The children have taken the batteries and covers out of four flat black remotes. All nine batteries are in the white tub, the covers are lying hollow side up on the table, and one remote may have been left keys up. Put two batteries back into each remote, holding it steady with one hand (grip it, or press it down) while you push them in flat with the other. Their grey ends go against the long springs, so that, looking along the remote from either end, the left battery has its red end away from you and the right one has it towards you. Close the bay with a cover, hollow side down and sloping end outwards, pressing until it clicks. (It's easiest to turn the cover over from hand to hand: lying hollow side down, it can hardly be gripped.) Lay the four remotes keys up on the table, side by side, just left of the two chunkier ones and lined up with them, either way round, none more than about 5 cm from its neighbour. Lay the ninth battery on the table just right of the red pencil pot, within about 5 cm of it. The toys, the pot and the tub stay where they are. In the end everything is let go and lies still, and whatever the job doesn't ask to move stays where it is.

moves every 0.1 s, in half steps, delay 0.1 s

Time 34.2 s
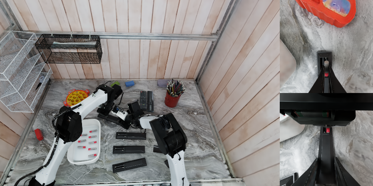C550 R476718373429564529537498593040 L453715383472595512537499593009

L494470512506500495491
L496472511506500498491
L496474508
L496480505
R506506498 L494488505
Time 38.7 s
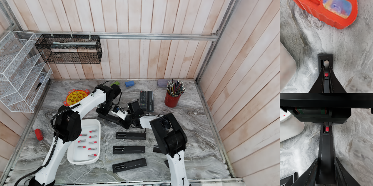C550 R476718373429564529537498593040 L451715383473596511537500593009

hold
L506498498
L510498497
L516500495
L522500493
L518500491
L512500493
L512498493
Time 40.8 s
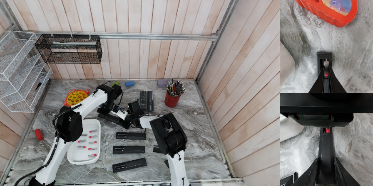C550 R476718373429564529537498593040 L453716383472595511536500593009

L503498498
L503498498
L503500498
L503500498
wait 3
L502498499500500500514
L502500499500500500508
L502498499500500500506
L490498507
L481498511
L483498510
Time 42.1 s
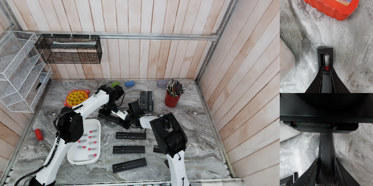C550 R476718373429565529537498593040 L456715382474596510538500592017

L486500508
L490470510507498500500
L493440515514498495500
L495432516515498494500
L492436516511498484500
L487446517504498475500
L485464513498500467500
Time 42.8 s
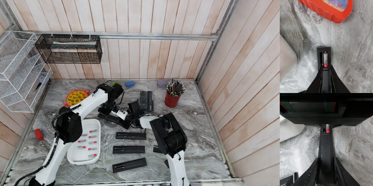C550 R476718373429564529537498593040 L455710383478597513537496593017

L486482511492502462500
L493490508490504460500
L504490509491506457500
L511492504493508468500
L514494502496506478500
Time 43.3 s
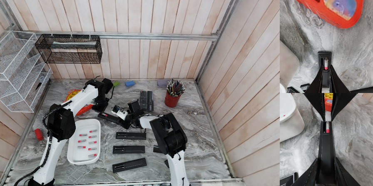C550 R476718373429564529537498593040 L450711384495600504534498594017

L516492501501506487489
L514492502503504490489
L511490502504504492495
L510492503505502494500
L508490504504502495500
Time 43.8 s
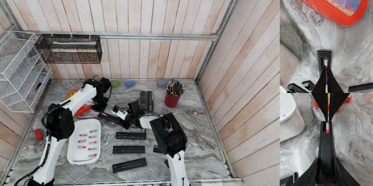C550 R476718373429564529537498593040 L451712384500600501536499593003

L508488504505502494500
L507500502502502496500
L504516499499502498500
L500528497494502502500
L498540494491500504500
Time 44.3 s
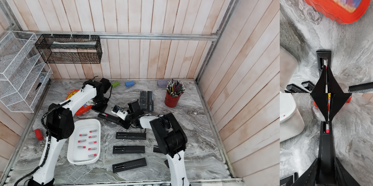C550 R476718373429564529537498593040 L452713384502600502537498593003

L496552488488500504500
L494566485485500506500
L492576479483500507500
L489580476482500509500
L488576474482500509500
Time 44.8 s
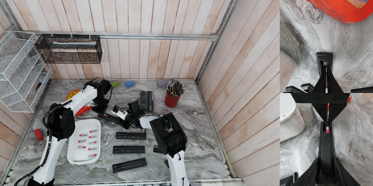C550 R476718373429564529537498593040 L452716383501600500537500593003

L489576471482500509500
L486580468480500510500
L485584466477500509500
L484590465477500509500
L483594460476500511500
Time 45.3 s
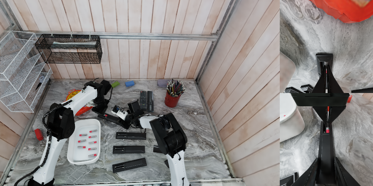C550 R476718373429564529537499593040 L452716383501600500537500593003

L482600459474500512500
L482600459474500512500
L482600459474500512500
L482600459474500512500
L482598459472500513500
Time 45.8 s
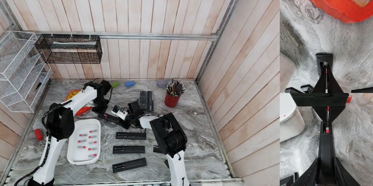C550 R476718373429564529537499593040 L452716383501600501537499593003

L482598459472500513500
L482598459472500513500
L482598459472500513500
L482598459472500513500
L482598459472500513500
L489558471483500507500
L494520485492500503500
L500482497503500498500
L504444509512500493500
L504436509511500494500
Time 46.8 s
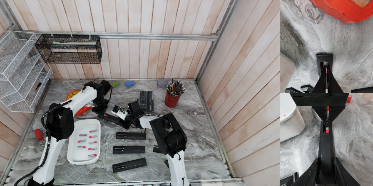C550 R475718373429564529536498593040 L452715383502600501537498593003

L504434509509500496500
L496414495503490498524
L489396478497482500524
L475402449496476501513
L462418428493470500500
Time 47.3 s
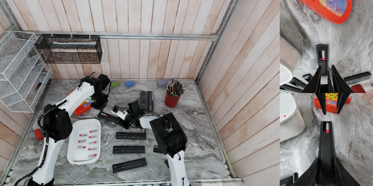C550 R475718373429564529536498593040 L452702385504600507534492594026

L454442414490470503500
L454462417491468502500
L455482422491468502500
L454490424492468503500
L457486432497468502500
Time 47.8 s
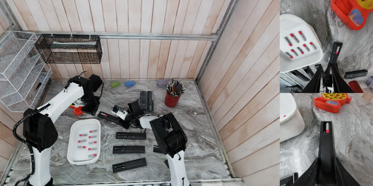C550 R475718373429564529536498593040 L444691366502600501518498598026

L459484438500468500500
L461486444500470500500
L468490459500474500500
L474506472498476501500
L481522477497478502500
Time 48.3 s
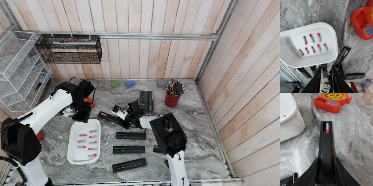C550 R475718373429564529536498593040 L438687355502600502506498600026

L483528480497480502500
L485524486497482502500
L487518492501484502500
L488514494501486502500
L486516491500486503500
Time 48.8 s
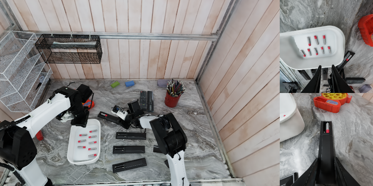C550 R475718373429564529536498593040 L436691350502600500498500600026

L487514492500486503500
L484516492500488503500
L486512495500490503500
L488508501500492503500
L492504503500492503500
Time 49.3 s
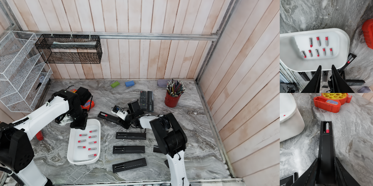C550 R476718373429564529536498593040 L435693348502600500494500600026

L491504502500492503500
L491504502500492503500
L491506502500494503500
L491504502498496504500
L493504500
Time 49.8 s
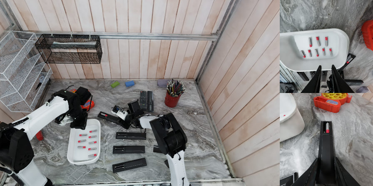C550 R476718373429564529537498593040 L434693349502600500492500600026

L494504499
L497504500
L499504498
L499504498
hold
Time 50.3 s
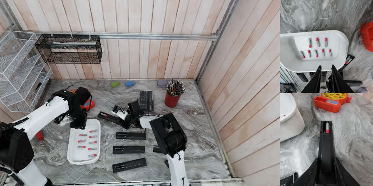C550 R476718373429564529537498593040 L434693349501600501491499600026

hold
hold
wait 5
L491522502502498499500
L484548502
L476572501
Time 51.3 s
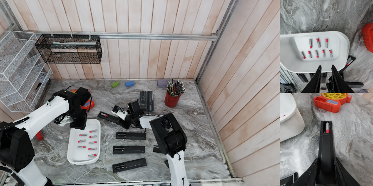C550 R476718373429564529537498593040 L432696348500600499490501599026

L475580503502498499500
L488554511505500496500
L499550516508502497500
L505548514508504497500
L506554508505504496500
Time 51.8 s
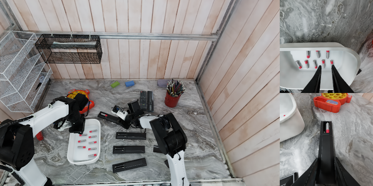C550 R476718373429564529537498593040 L428707348500600498488502599026

L505550506
L506542508505504496500
L505530506505502496500
L504526505
L504526502
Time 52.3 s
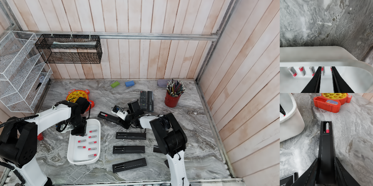C550 R476718373429564529537498593040 L429713348500600499488501599026

L503528500
L502530499
L503530498
L502522499
L502516499
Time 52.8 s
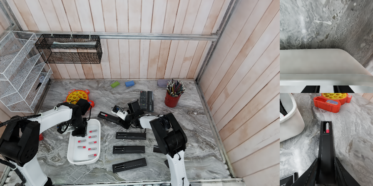C550 R476718373429564529537498593040 L429717348500600499488501599026

L502512499
L503510498
L502510496
L502508496
L503506498
